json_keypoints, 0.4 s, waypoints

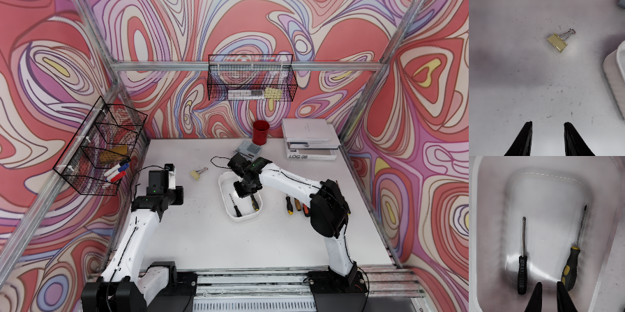R 329 19 102, 22 10 -97, 40 -92 -1, 14. L 296 296 164, 63 -1 -78, -1 -100 1, 31. Camera -129 68 898, 64 -1 -77, -1 -100 0
{"right": {"points": [302.8, 6.4, 218.4, 322.6, 34.4, 102.1, 336.3, 3.0, 101.9]}, "left": {"points": [220.4, 297.6, 257.7, 295.6, 270.8, 164.6, 296.2, 321.4, 164.3]}}

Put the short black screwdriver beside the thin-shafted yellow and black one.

{"right": {"points": [304.5, 53.5, 213.2, 325.6, 79.2, 96.7, 338.3, 47.7, 97.0]}, "left": {"points": [220.2, 297.7, 257.6, 295.6, 270.9, 164.7, 296.2, 321.1, 164.2]}}
